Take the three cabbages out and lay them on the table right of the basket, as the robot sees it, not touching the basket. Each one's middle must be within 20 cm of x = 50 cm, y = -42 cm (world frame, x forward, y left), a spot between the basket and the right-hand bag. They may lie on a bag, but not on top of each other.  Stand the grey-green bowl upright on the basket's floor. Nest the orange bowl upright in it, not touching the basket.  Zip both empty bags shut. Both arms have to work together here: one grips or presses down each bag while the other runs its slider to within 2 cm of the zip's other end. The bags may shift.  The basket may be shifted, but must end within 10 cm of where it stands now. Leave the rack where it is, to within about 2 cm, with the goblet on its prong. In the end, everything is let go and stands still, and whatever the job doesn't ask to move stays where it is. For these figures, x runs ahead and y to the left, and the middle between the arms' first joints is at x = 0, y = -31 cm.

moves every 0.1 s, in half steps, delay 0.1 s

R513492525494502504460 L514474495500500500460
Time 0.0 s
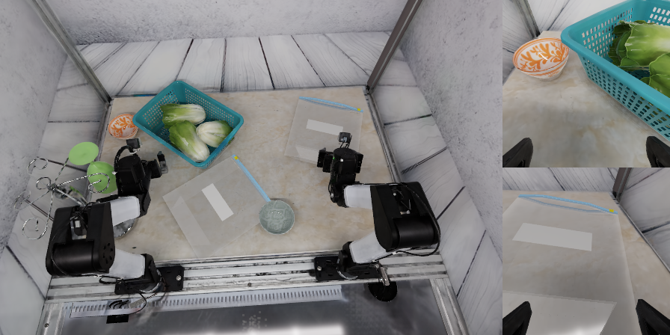C562 R578708376524546586597487480096 L407704369480544587598503521095

R525484547486504507460 L529450488500500500460
R534476570481504511460 L541424484502500500474
R525486551481502509467 L529430490504498500494
R526514541475500511477 L531440490
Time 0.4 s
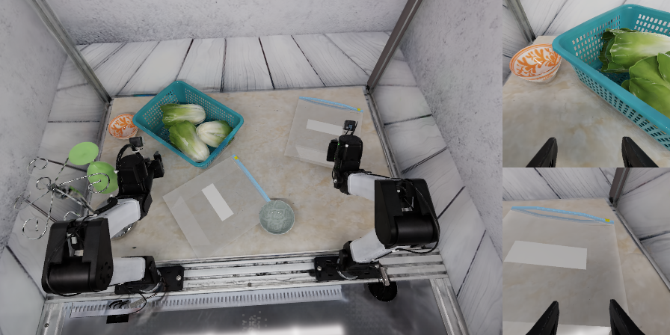C562 R582702385525548584597488478039 L413697367482543589598503518052

R528536542471500512493 L539456486494494500500
R539532560471502512500 L553448483494496500500
R530520546479502511500 L535450488498494498500
R528516546481500511500 L529460490498500500500
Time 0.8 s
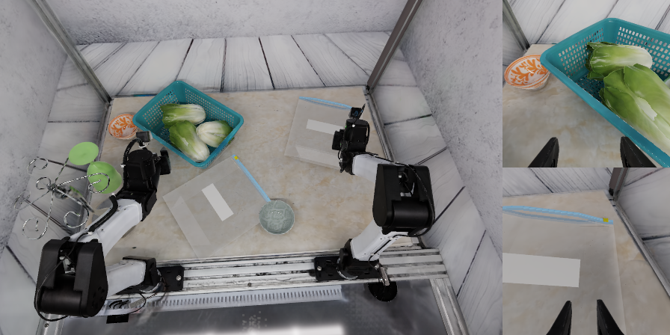C562 R588704394524557578597490477024 L421689366484543589599504516051

R529520550479500511500 L535476490496508500500
R538522566477502513500 L549476491496518500500
R530518546481502509500 L542472494500516500500
R528520542481502509500 L548470499504520498500
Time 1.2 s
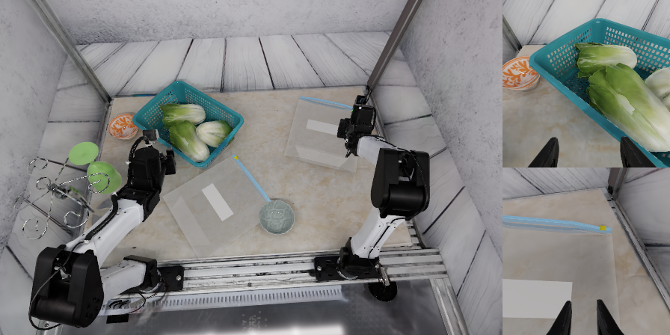C562 R595704406523564574597493476024 L428687364489546588599504510051

R530524544477500511500 L560476499504526498500
R541522564477502513500 L574478500502532498500
R534520544481502509500 L560478501504526500500
R530524536477502511500 L562480505504528500500
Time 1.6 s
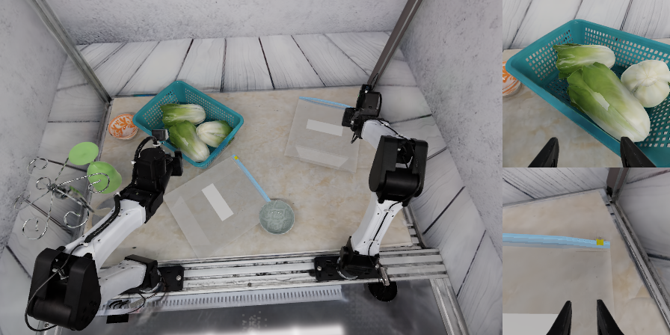C562 R600705415522568570597495475024 L435686364498546589600504500051

R528530538473500513500 L570486506504530500500
R537528558473502515500 L584490509504534498500
R530530536477502511500 L568488510504528498500
R529540526475502511500 L567484512506528496500
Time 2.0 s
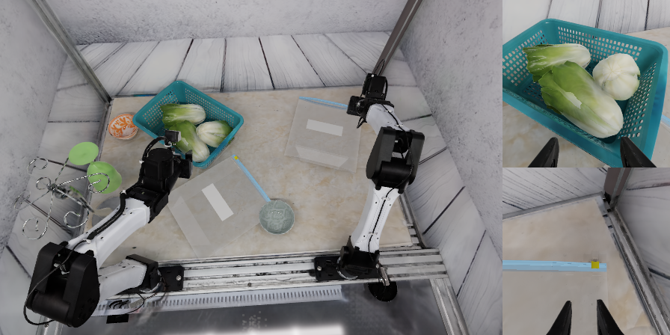C562 R606706426520573565596497474024 L445688363511548587599504486051

R527550527475500511500 L573478512508530496500
R535550550477500511500 L589480513508536496500
R527546527481500509500 L569478512508528496500
R512540495482500507500 L571480512508530496500
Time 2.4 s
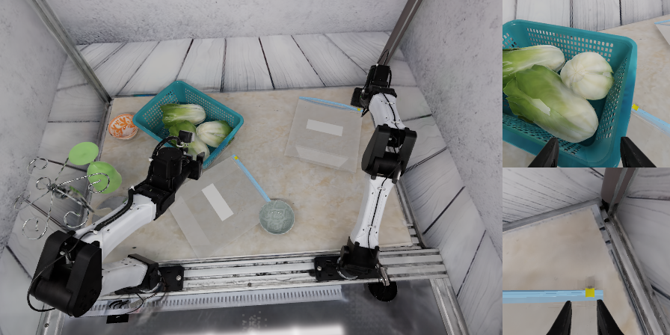C562 R611709436519577561596498473024 L455690364523549584596503472051

R498532472482498507500 L582480510510534497500
R495516482488498503500 L592482511508536496500
R497510490492498504500 L598484509508540494500
R498506494 L600482509508540494500
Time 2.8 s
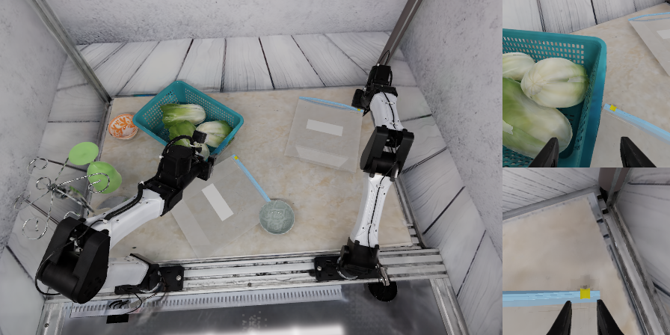C562 R612712435517581556596499472024 L466691364535550579591503458051

R498508498 L596482509508538494500
R500512496 L600484507508540494500
R500514496 L602484506508542494500
R502508498 L594486505508540494500
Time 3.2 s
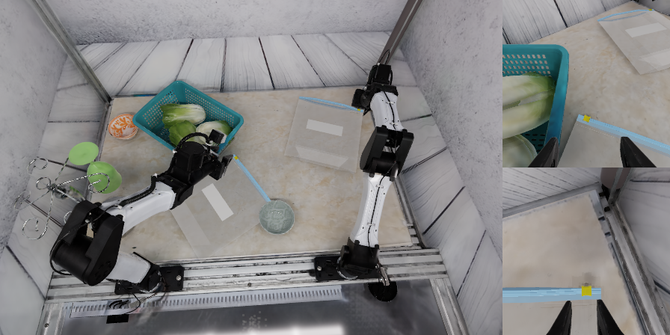C562 R612713434516582555596499473024 L479693365549550572582501443051

L598486503508542494500
R504496502 L600486501508542494500
R504494502 L596486501506540494500
R502496502 L598488499506542494500
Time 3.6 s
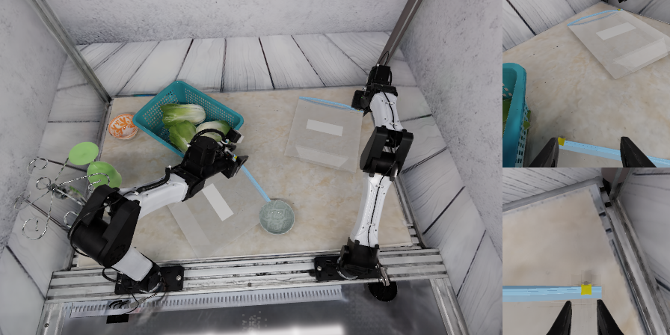C562 R612714434516583554596499473024 L495694366563549560568501427051

R500496502 L600492499506544494500
R500496502 L594496497504542496500
R500496502 L597500493502542496500
R500496502 L595502489502544498500
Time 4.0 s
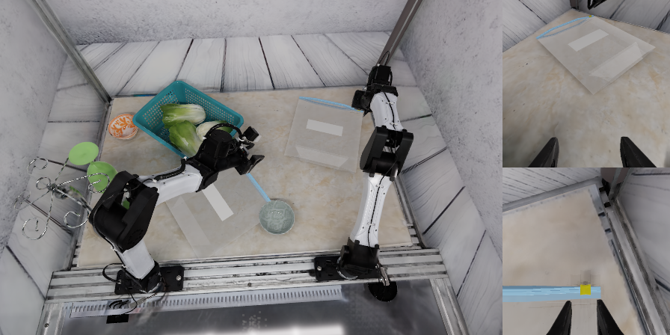C562 R612714434516583554596499473024 L507695367573547550556501417051

R500496502 L591504489500542498500
R500496502 L591510487498544500500
R500496502 L591514485498544500500
R500496502 L585516485496542500500
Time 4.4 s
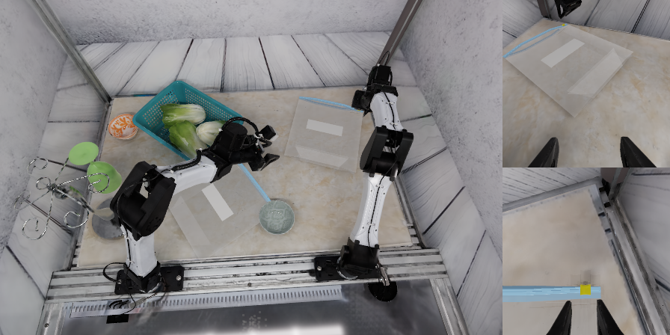C562 R612714434516583554596499473024 L521695368582545536540501408051

L587518481496544502500
L587520479496544502500
L581518480496542502500
L581528476494546502500
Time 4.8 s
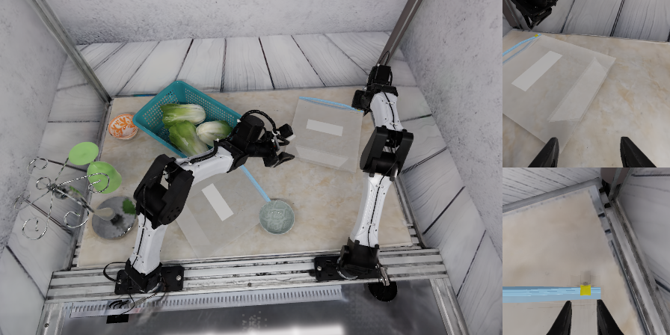C562 R612714434516583554596499473024 L535696369587545521522502402051

L582536474494550502500
L561534475492542504500
L552552471492542504500
L546560466490542505500
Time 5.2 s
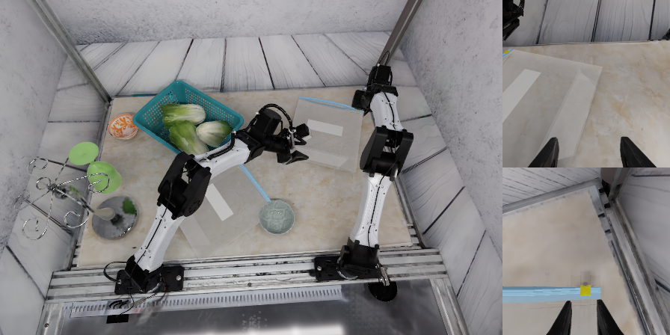C562 R612714434516583554596499473024 L547699370590544504503502400051

L538552472492536504500
L518560469490526503500
L502560466490516503500
L499552474492512502500
